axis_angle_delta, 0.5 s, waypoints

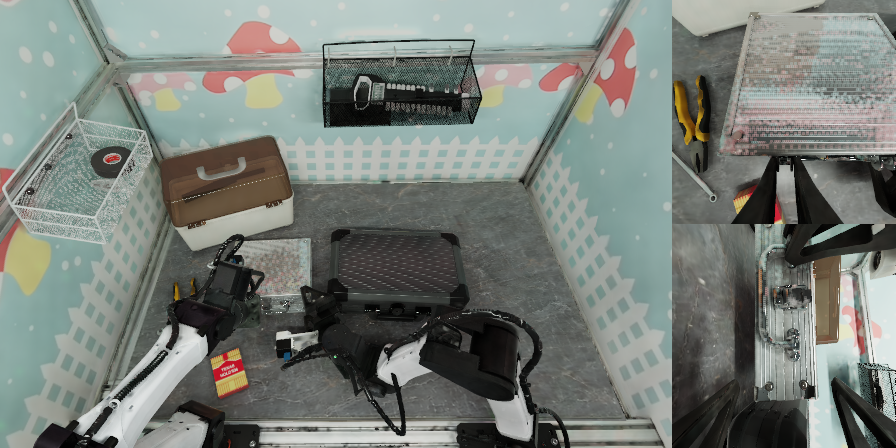R 267 111 86, 81 54 -21, 25 0 97, 91. L 255 253 105, 53 2 -85, 4 -100 0, 14. Camera -126 41 883, 62 0 -78, 0 -100 -1

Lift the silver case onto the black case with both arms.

right position: 1.8 1.8 -1.2; rotation: -0.72 0.10 0.68 1.9; gripper: 9.1
left position: -0.2 0.1 -0.1; rotation: -0.06 1.00 -0.06 1.3; gripper: 0.0
